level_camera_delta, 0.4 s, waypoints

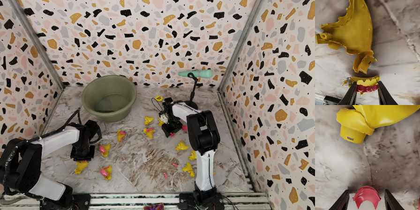R 107 859 515, 0 100 -2, 83 1 55, 53. L -347 844 339, -19 97 -12, 97 21 11, 31. Camera 876, 2 76 65, 100 -3 0

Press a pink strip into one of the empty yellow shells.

R500500500500500500501 L501497499499501500469
